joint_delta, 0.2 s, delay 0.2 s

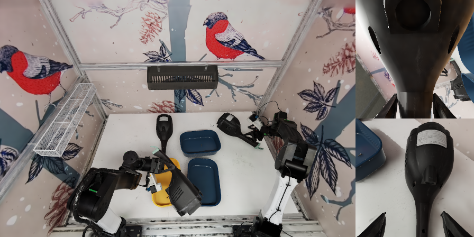R joints -23 129 107 -50 -47 -67, 504 -387 112, 47 59 -66, 78 -62 1, 72. L joints -17 92 26 78 80 103, 228 64 215, -13 -99 4, 41 -9 -91, 44. Camera -93 43 896, 67 0 -74, -1 -100 0

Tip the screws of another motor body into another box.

R500500500500500500501 L500506513497471507456
